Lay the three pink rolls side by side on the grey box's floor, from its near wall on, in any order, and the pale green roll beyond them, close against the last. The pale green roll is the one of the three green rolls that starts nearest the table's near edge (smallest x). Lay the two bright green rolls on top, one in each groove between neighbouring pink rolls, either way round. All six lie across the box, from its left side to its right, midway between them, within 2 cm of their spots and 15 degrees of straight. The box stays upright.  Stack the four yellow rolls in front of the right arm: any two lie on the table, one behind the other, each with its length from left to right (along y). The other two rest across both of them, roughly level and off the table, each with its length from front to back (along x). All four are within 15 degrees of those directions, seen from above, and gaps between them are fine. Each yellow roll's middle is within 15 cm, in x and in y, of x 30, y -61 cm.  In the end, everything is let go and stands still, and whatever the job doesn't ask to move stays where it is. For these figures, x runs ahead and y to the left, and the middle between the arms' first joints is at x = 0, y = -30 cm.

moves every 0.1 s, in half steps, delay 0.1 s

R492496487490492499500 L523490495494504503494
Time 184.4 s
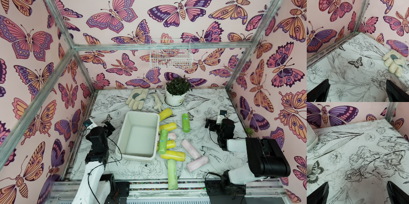C550 R599701378511544589599505485090 L419678355465539585582469548091

R484490473480484497500 L547480492489508507494
R468478453469470494494 L585462484478514511485
R458470442459458492494 L604438478474514515488
R451476429447452491493 L611442469469512520487
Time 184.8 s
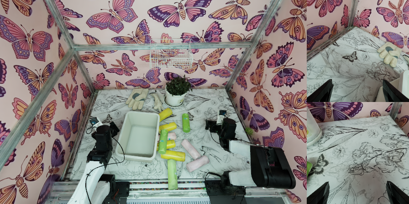C550 R596698374505550586600502493087 L431675354473543586588474540077

R447494414435448489500 L608462461462506525493
R443508399427446486495 L603498454457502532495
R443512389426444484500 L601510454458500539500
R442506383428444482500 L597508453464500539500
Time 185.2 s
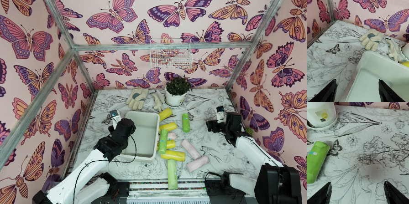C550 R590691366492569572599496515080 L457667351483555582595488527067

R440496383430442480500 L597500457470502538500
R442490383432444480500 L597496459473504537500
R449490386434446479500 L600492461475506537500
R462498396442456480500 L604494462473510537500
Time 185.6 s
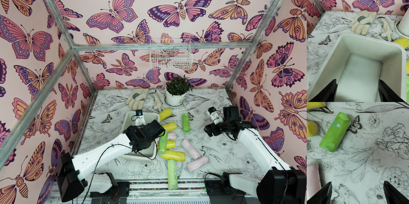C550 R581687354483587546590495542079 L481669346481567572598509518066

R476500408450464479500 L606498462472512539500
R493502432466478485500 L602518462470516540500
R500500456477488491500 L600538461470518544500
R504500472487494494500 L588566462469520546500
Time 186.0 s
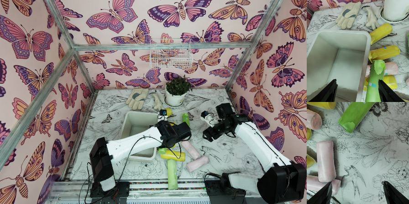C550 R577687344484595525582498558079 L505670342479572566597523506066

R502496482492496497500 L580580465471520548500
R502494488494496497500 L551572471476518541500
R499494490494498497500 L533558478481516536500
R499496492 L504528486488510527500
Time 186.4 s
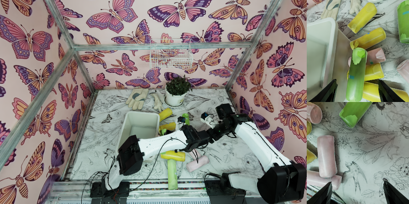C550 R577687342485597522581499559079 L521683338473576558592538493066

R499498494 L493506493493506519500
L485496494496504516500
L485496494496504516500
L484496496498502514500
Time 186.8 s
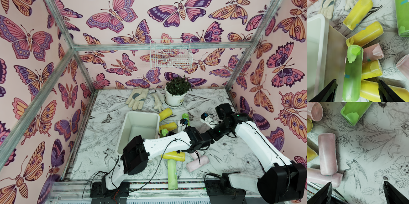C550 R577687341486597520580499559079 L522685337471577557590542489066

L486496496498502514500
L488498496498502512500
L490502499499502510500
L492502499501502508500
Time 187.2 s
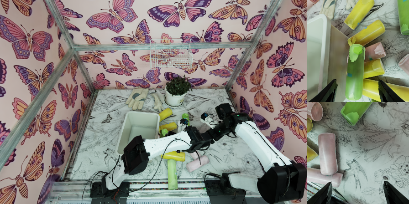C550 R577687341486597520580499559079 L521685337469577556589545488066

hold
hold
hold
L499498504
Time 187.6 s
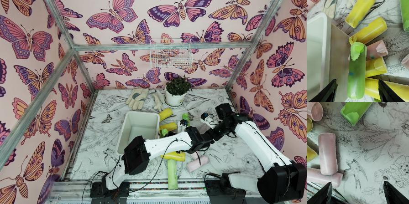C550 R577687341486597520580499559079 L521685336467577555587547487066

hold
hold
hold
hold
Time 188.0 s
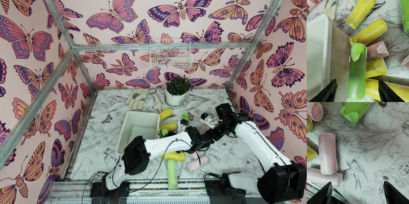C550 R577687341486597520580499559079 L520685337467576556587547487066

hold
L494518511495500507500
L488536525490500515500
L479560537485500524500
L471576548482500528500
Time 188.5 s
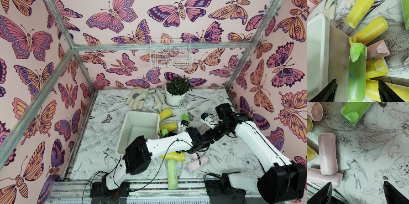C550 R577687341486597520580499559079 L520688338464575555585551485066

L464572539485500520500
L464564527488502511500
L468554512494502501500
L477544509
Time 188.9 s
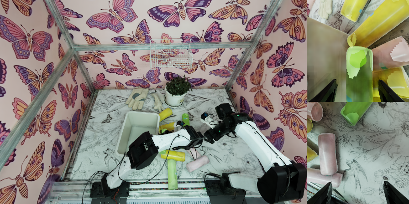C550 R577687341486597520580499559079 L513700343452573550576562481066

L491520507500500488500
L495518503495498491500
L498516500493496493500
L498516498493496493500
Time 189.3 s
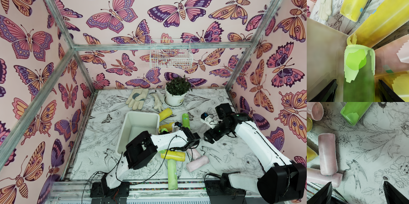C550 R577687341486597520580499559079 L511702345454572553576562482066

L499516496493496493500
L499516496493496493500
L499514494493496493500
L501512494493496495500
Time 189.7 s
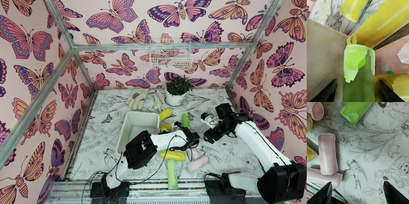C550 R577687341486597520580499559079 L511702345455572553577561482066

L501510492492498497500
L501510492494498499500
L501508494
L501508492
